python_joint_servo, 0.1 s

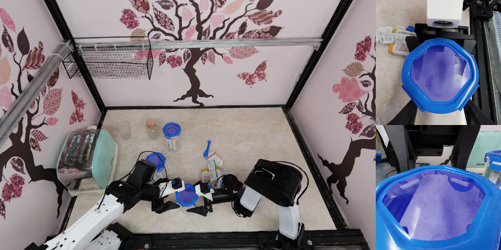R joints 51 115 22 82 -43 -8, 148 56 81, -7 99 -14, 100 7 0, 75. L joints -30 53 31 -36 37 41, 142 106 127, 7 -73 -68, -99 -12 3, 61. Camera -124 55 875, 64 0 -77, -2 -100 -1
right.servo_j([0.884, 2.009, 0.390, 1.425, -0.756, -0.135])
right.gripper.move(0.075)
left.servo_j([-0.527, 0.932, 0.548, -0.628, 0.638, 0.709])
left.gripper.move(0.061)

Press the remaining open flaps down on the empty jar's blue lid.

right.servo_j([0.891, 1.996, 0.397, 1.384, -0.744, -0.136])
right.gripper.move(0.064)
left.servo_j([-0.474, 0.905, 0.530, -0.642, 0.688, 0.755])
left.gripper.move(0.068)
